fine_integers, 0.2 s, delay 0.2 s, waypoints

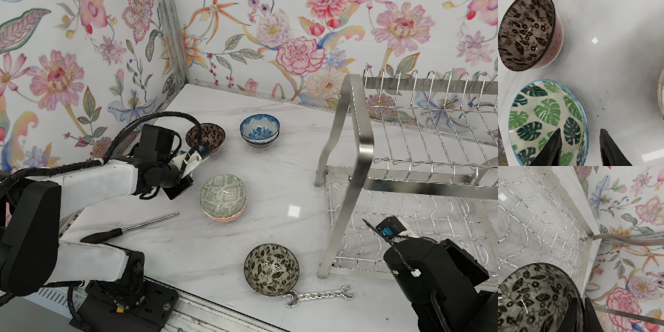R 211 -243 201, 88 -18 -45, 34 -43 84, 8. L 295 325 69, 61 4 -79, -47 -78 -41, 38. Camera -130 -29 717, 60 24 -76, 34 -94 -2
21081,-24260,20139,19345,10686,10351,765,29455,32450,6851,-26070,8876,-8705,3782

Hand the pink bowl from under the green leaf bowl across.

24290,-25609,21982,16889,9325,10194,0,33078,31910,9956,-29176,6650,-8776,3796
